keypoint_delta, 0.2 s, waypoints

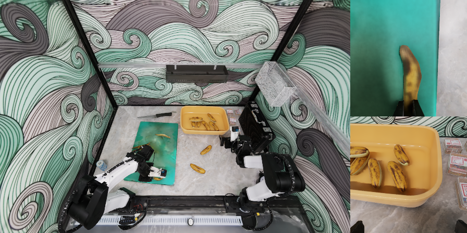R 348 804 518, -14 39 91, 99 3 13, 93. L -134 866 272, 25 97 -3, -13 0 -99, 8. Camera 892, 0 76 65, 100 0 0

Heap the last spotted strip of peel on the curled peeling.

R500500500 L501470500499500506498500495
